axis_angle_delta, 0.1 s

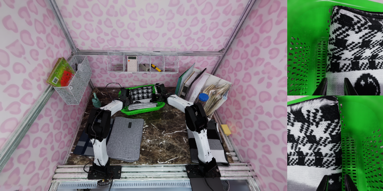R 541 -32 77, 61 32 -73, 19 -95 -26, 25. L 502 185 79, 65 -8 -75, 17 -95 25, 26. Camera -122 60 882, 65 0 -76, -1 -100 -1

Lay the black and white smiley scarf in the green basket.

right position: -0.2 -0.1 1.7; rotation: -0.89 0.45 -0.07 0.4; gripper: 2.6
left position: -0.3 0.0 1.7; rotation: 0.51 -0.39 0.77 0.3
